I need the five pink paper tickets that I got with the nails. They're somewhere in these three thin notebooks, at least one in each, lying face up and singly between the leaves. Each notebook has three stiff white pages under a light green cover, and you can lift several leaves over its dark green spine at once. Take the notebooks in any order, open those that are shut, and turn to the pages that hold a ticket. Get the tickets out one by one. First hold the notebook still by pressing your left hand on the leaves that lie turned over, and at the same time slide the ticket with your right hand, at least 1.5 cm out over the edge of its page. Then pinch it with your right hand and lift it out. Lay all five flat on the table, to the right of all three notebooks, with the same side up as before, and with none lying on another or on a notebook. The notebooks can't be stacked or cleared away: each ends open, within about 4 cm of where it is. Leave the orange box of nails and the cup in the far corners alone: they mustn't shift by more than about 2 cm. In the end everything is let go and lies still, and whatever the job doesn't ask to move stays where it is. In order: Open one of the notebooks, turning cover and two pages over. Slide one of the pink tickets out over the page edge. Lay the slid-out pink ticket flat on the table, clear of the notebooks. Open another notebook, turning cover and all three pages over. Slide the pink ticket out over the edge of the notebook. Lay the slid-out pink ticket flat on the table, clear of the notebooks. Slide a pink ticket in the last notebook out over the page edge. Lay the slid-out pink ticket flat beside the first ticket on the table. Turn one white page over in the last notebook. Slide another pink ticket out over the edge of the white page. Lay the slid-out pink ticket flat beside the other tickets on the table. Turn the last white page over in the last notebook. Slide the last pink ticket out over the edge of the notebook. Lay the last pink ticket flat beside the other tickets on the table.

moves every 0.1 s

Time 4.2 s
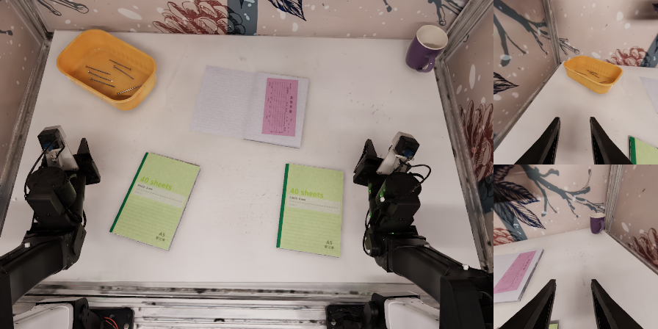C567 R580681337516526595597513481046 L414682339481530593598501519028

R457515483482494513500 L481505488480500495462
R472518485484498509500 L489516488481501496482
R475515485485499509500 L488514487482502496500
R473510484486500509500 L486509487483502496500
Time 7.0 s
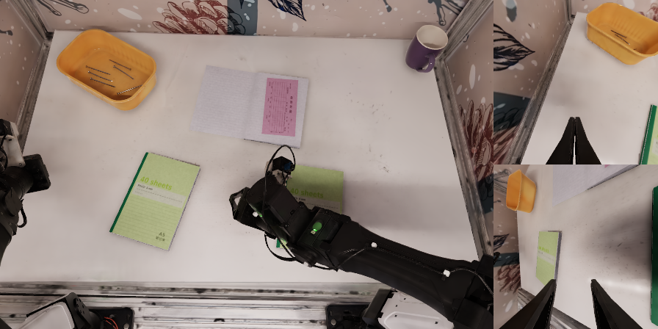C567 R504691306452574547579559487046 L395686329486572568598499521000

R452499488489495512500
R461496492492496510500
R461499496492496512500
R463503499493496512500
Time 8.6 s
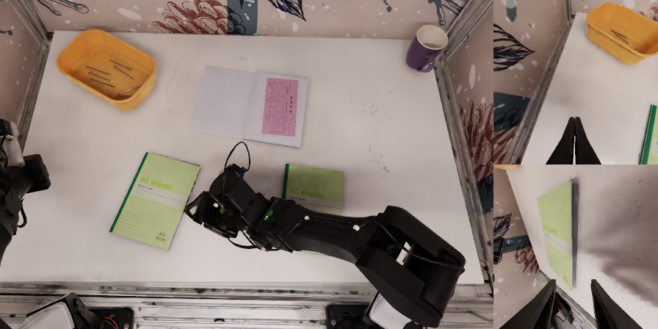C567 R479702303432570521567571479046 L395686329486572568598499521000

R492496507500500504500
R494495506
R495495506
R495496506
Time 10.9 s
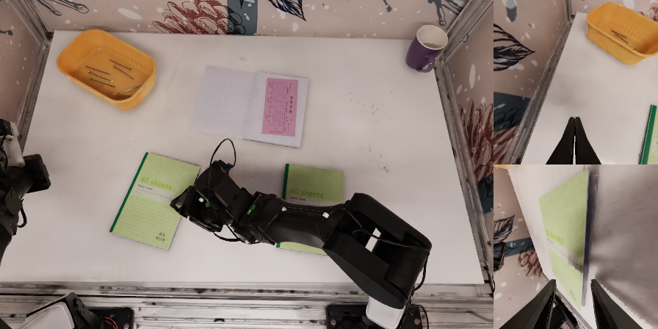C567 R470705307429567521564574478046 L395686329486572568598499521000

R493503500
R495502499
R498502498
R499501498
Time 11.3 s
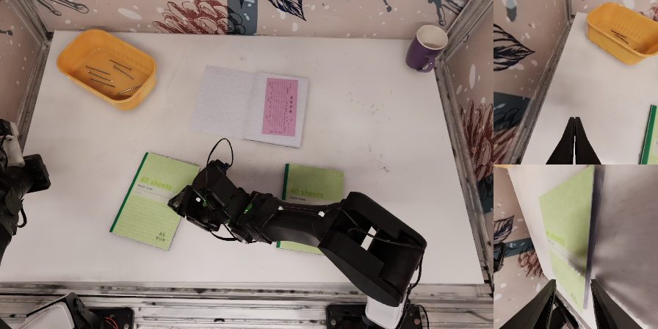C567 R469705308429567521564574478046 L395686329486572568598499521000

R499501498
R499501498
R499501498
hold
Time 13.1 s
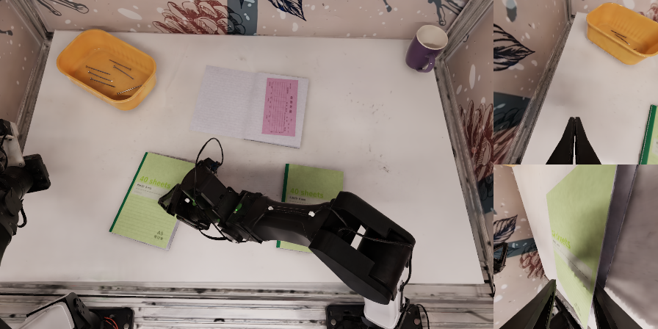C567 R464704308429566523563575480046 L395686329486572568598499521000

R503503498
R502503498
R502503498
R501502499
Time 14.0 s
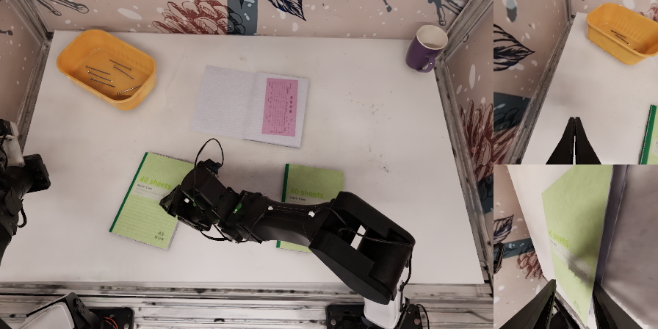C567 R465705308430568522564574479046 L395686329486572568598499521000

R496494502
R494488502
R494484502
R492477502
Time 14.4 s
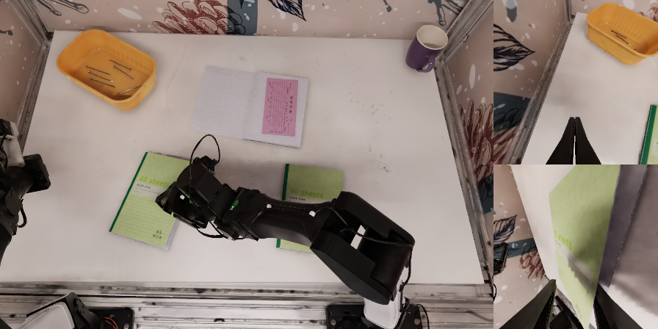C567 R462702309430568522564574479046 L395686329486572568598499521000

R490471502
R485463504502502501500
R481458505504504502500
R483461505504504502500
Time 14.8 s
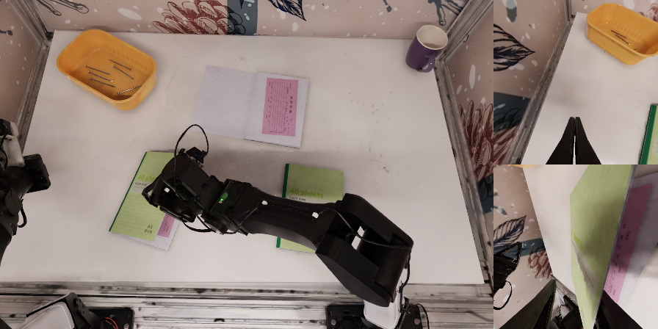C567 R456693310429566524563575480046 L395686329486572568598499521000

R480463507505505503500
R478466510505505503500
R479473510505505502500
R474481511505505501500
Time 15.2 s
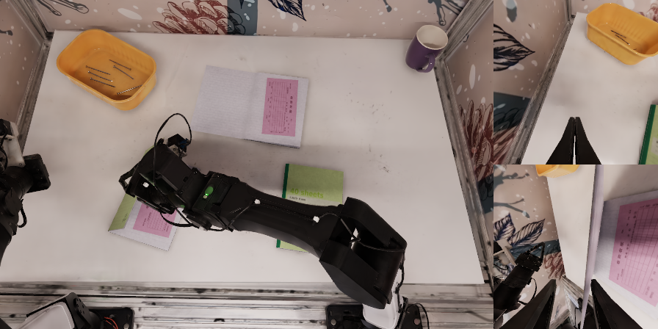C567 R447680313426560531558580483046 L395686329486572568598499521000

R472489512504506500500
R473494512504506500500
R470496512504506501500
R468497514505506501500
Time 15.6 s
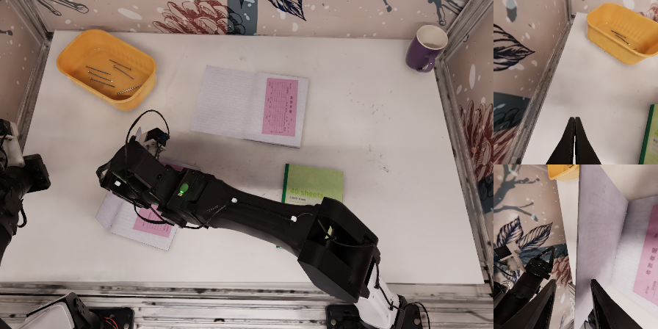C567 R436677316427557537556582484046 L395686329486572568598499521000

R469497514505506501500
R468502514505506501500
R468507514505506501500
R468510514505506502500
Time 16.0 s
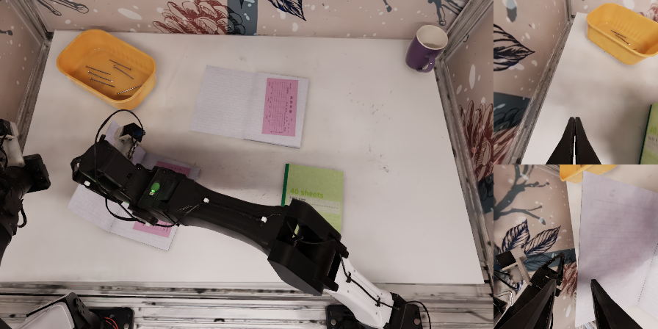C567 R423676320426552543552584486046 L395686329486572568598499521000

R492508507506505493500
R516502501507504484500
R532493497509503477540
R537482496511502476540
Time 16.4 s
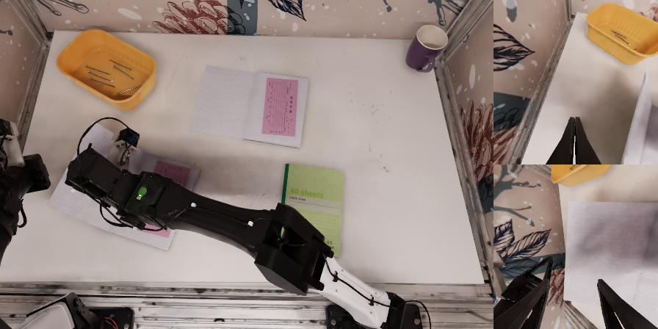C567 R425683320437561548564576488075 L395686329486572568598499521000

R540475496512502475521
R543471495512502476500
R542476497513501476500
R542487498512501475500
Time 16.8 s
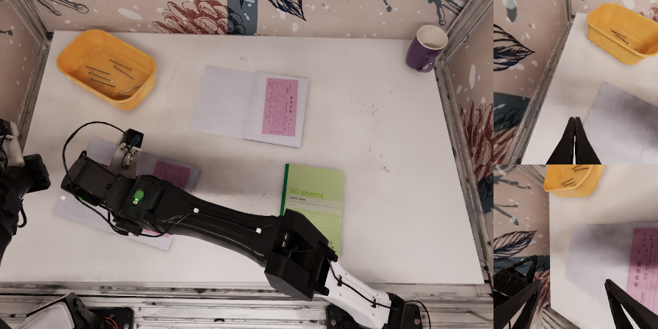C567 R434681318453570554580559493085 L395686329486572568598499521000

R537500500512502474500 L506505500500507500500
R534509502512502473500 L513509500500514500500
R530514503512502473500 L523517500500520500500
R528525504512502471500 L531526498499524500500
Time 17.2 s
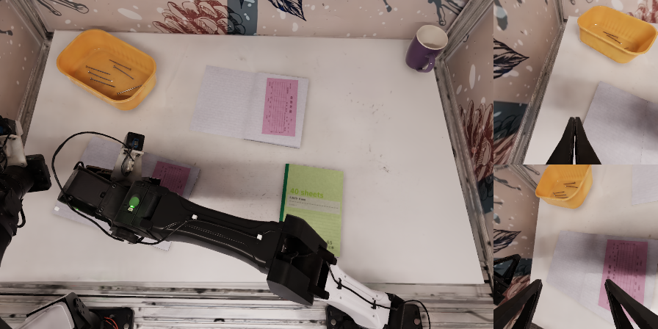C567 R442682317469572562591541497085 L397686330492570571599500511000

R529536504511502469500 L536534496498526499500
R530540504510502468500 L539536497498527499500
R531536503510502468500 L538538499498528499500
R529528504511502470500 L536538499499528499500
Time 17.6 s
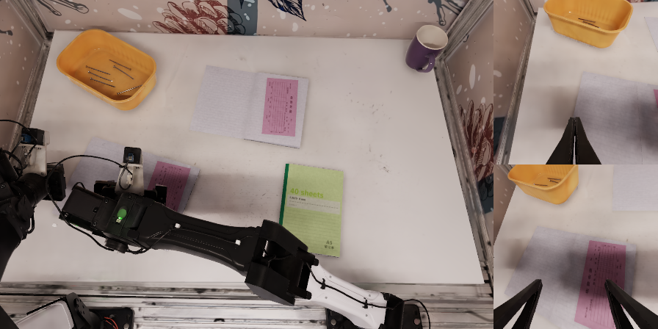C567 R447695317490573568599516499085 L406695329508571570599501488000

R524516504509502477500 L526529498499521498500
R524515504508501478500 L519527497500519498500
R523514504508502478500 L514524497500518499500
R522515504508501479500 L512527495500518498500
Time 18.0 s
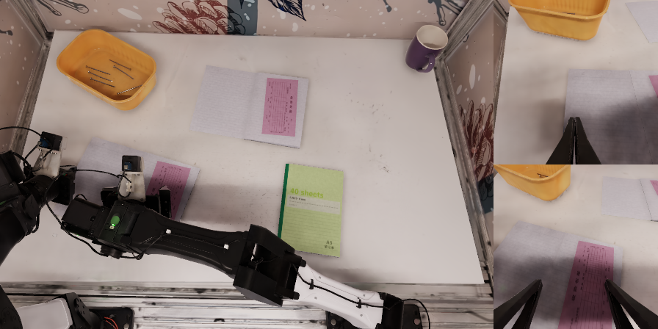C567 R451700318502569572600499498085 L410702330519571568596501472000

R519512502506501483500 L510527493499513498500
R517508501504500487500 L509523493499509498500
R513501502503500491500 L510520493499506497500
R511501502503500492500 L509519493498504497500
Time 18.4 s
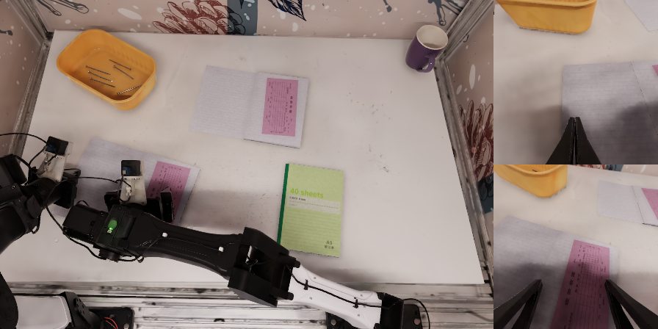C567 R453702318507567574600492497085 L410706330523571567594503465000

R511501502502500493500 L509519493498504497500
R510501502502500493500 L508520492498503497500
R509502501501500494500 L509521492497503496500
R507502501501500496500 L509519491497503496500
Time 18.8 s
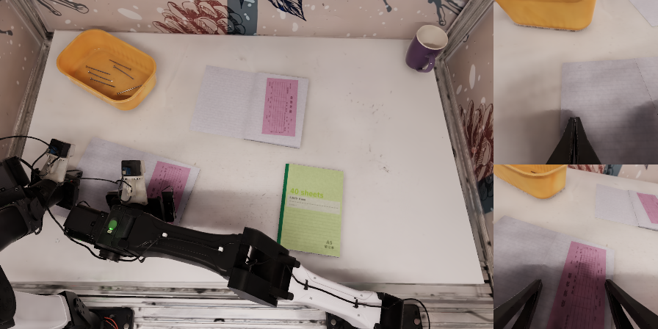C567 R454702318510565575599488497085 L410709331523571567594503465000

R504502500 L509516492497503496500
R502501500 L509513491497503496500
R499496501 L509513490497503496500
R498496501 L509513490496503496500
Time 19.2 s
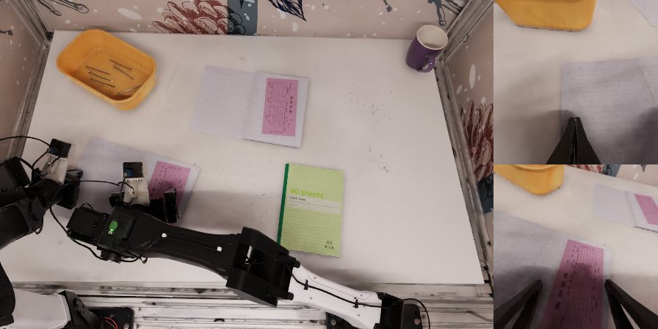C567 R456703318512565575599485497085 L410709331523570568593503465000

R498496501 L509513489496503496500
R499496501 L508511490496502497500
R499497500 L506508492497501497500
R499497500 L505508492496501497500
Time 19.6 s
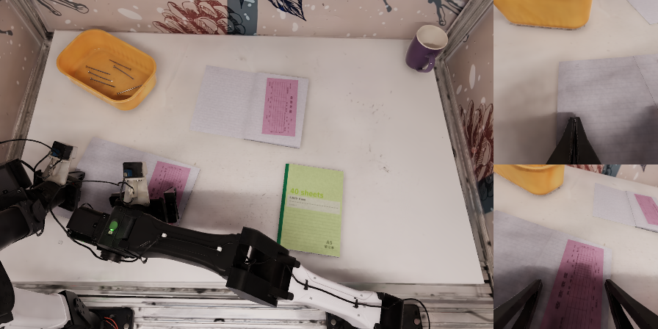C567 R456703318512565575599485497085 L411710330525569568593503463000

R499497500 L505508493496501497500
R499497500 L505508493496500498500
R499497500 L505508493496500498500
R499497500 L504508493495500498500
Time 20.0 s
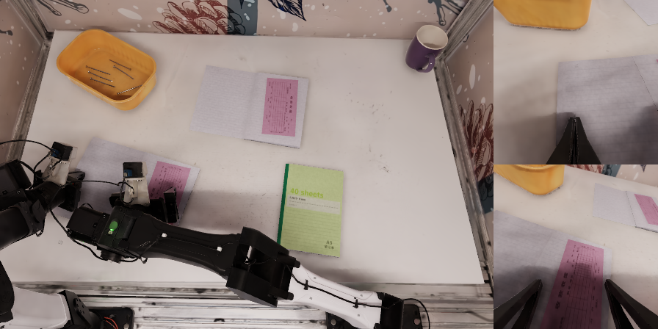C567 R456703318512565575599485497085 L411710330526569568593502463000

R499497500 L503507493495499498500
R499497500 L502506494496499499500
R499497500 L502507494496499499500
R499497500 L502506494496499499500
R499497500 L502506494496499499500
R499497500 L502506494496499499500
R499497500 L502506494496499499500
R499497500 L502506494496499499500
R499498500 L502506494496500499500
R499498500 L502506494496500499500
R499498500 L502506494496500499500
R500501503500501500500 L502506494496500499500
R501504505501502500500 L502506494496500499500
R501508508 L502506494497500499500
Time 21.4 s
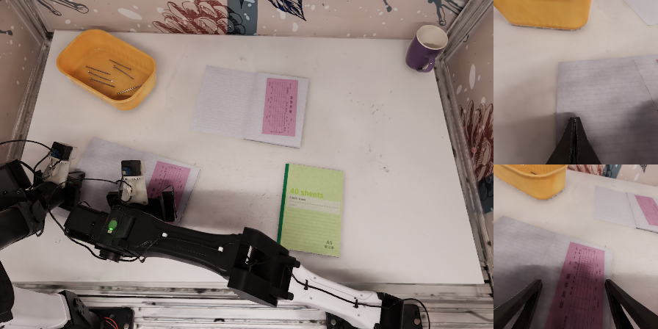C567 R455701318510564576599488497085 L411710330526569568593502463000

R504517509501503498500 L502506494497500499500
R505524507501503497500 L502506494496500499500
R505530506500504497500 L502506494496500499500
R510535504500505495500 L502506494497500499500
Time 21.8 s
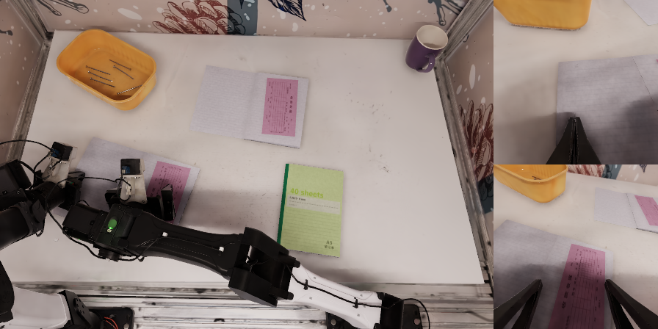C567 R454701319509564576599490496085 L411710330526569568593502463000

R513537502500507495500 L502506494496500499500
R519535499500508494500 L502506494496500499500
R523531497501510494500 L502506494496500499500
R525528495501511494500 L502506495497500499500
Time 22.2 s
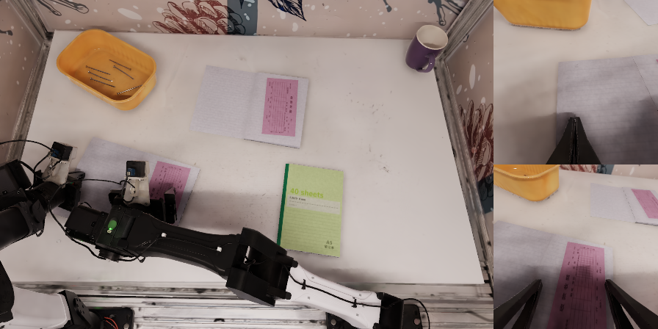C567 R456703318513564576599492490085 L411710330526569568593502463000

R528528494501511493500 L502506494496500499500
R529528494500510492500 L502506494496500499500
R530528493500509492500 L502506494497500499500
R529524493500507492500 L502506495497500499500
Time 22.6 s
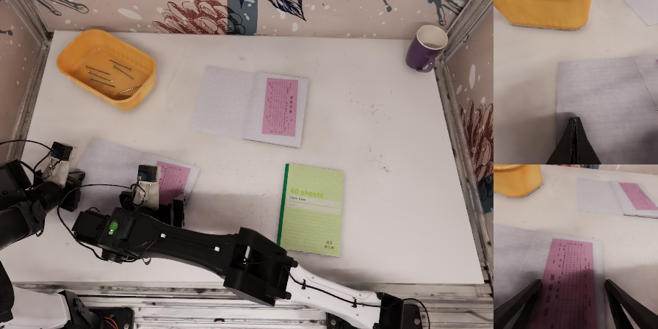C567 R462707317521563575598490481085 L411710330526569568593502463000

R528517493501505494500 L502506494496500499500
R520506495500502496500 L502506494496500499500
R513504496499501497500 L502506495497500499500
R505503499 L502506494497500499500
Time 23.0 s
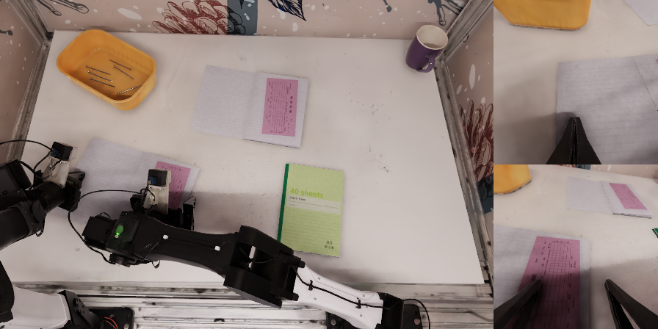C567 R467707316525562575597487479085 L411710330526569568593502463000

R503502499 L502506494497500499500
R503497499 L502506494497500499500
R503493499 L502506494497500499500
R501485500 L502506495497500499500
R499478500 L502506494497500499500
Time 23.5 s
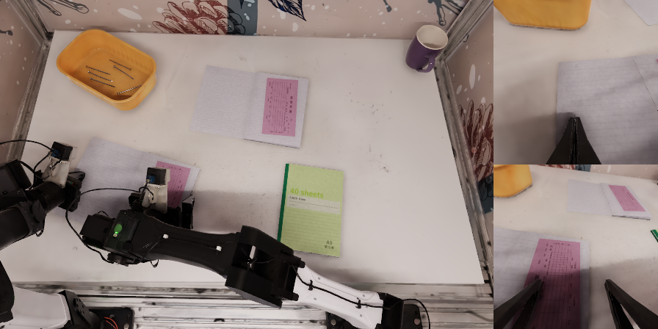C567 R466703316524562575597488479085 L411710330526569568593502463000

R500483500 L502506495497500499500
R505497498499501496500 L502506494496500499500
R510512497498501492500 L502506494497500499500
R510515497498501492500 L502506494497500499500
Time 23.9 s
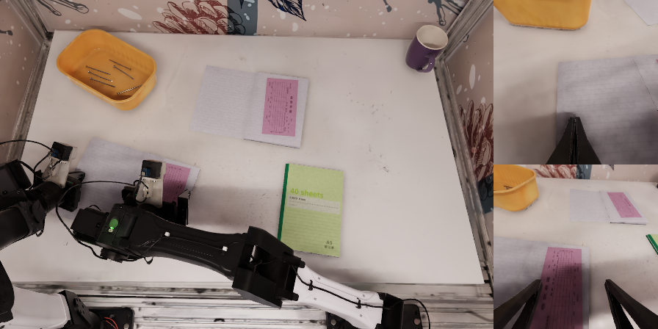C567 R465697316523562575597491478085 L411710330526569568593502463000

R507515497498501494500 L502506494497500499500
R506516498498501494500 L502506494496500499500
R505516498498501495500 L502506494497500499500
R504515498499500496500 L502506494497500499500
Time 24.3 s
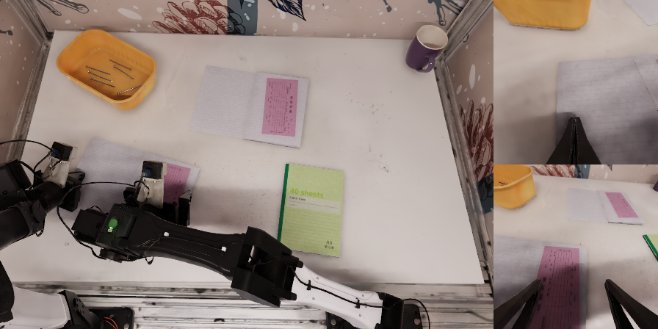C567 R466698316525562575597488478085 L411710330526569568593502463000

R503512499499500497500 L502506494496500499500
R502507499 L502506494496500499500
R499503500 L502506495497500499500
R499503500 L502506495497500499500
R499503500 L502506494497500499500
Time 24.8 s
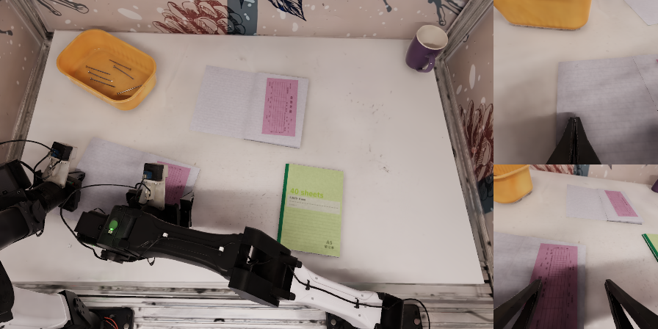C567 R467700316526562574596485478085 L411710330526569568593502463000

R499502500 L502506494497500499500
L502506494497500499500
L502506494497500499500
L502506495497500499500
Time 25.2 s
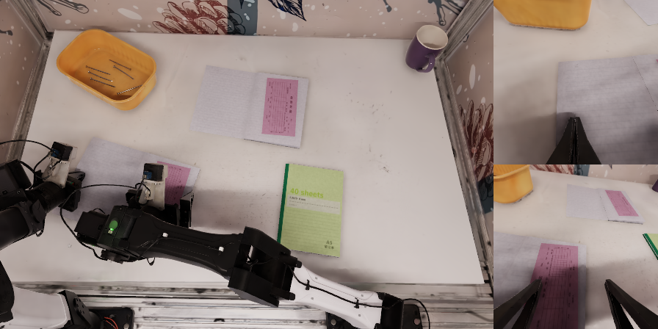C567 R467700316526562574596486478085 L411710330526569568593502463000

L502506494497500499500
L502506495497500499500
R490506504499496500500 L502506495497500499500
R481511508499492500500 L502506495497500499500
R481511508499492500500 L502506495497500499500
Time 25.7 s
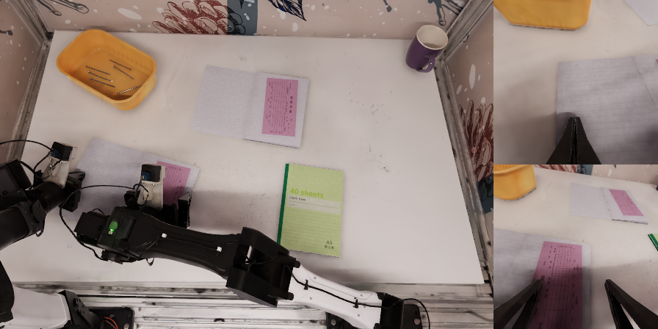C567 R465703317524562575597485481085 L411710330526569568593502463000

R478508509499491501500 L502506494497500499500
R478502510499492502500 L502506495497500499500
R477499511499492503500 L502506495497500499500
R479499510499493503500 L502506495497499499500
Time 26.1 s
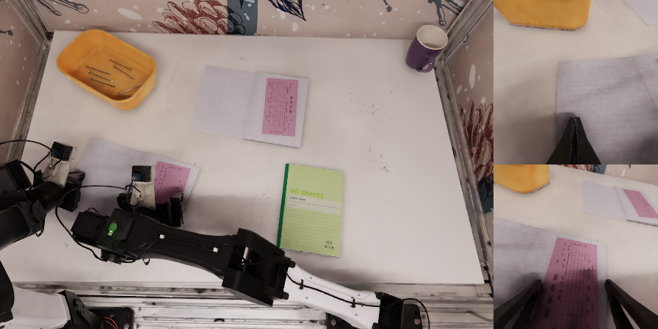C567 R459707318519562576598485489085 L411710330526569568593502463000

R484500508498494502500 L502506495497499499500
R491501505499497502500 L502506495497500499500
R497501504 L502506495497500499500
R500503503499501501500 L502506495497500499500
